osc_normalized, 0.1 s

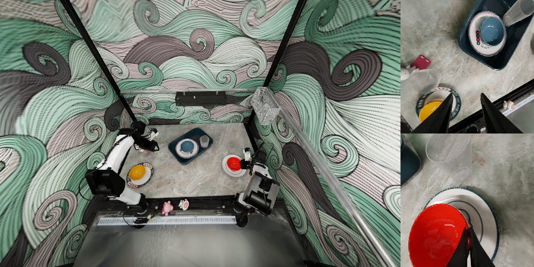R 280 -378 64, 58 22 -79, 7 -97 -22, 6. L 322 245 209, 22 -29 -93, -36 -91 20, 50. Camera -135 -70 894, 65 0 -76, -1 -100 -1

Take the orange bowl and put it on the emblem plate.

[0.001, 0.002, -0.004, -0.003, -0.009, 0.001, 1.00, 0.000, 0.000, 0.000, 0.000, 0.000, 0.000, -0.07]
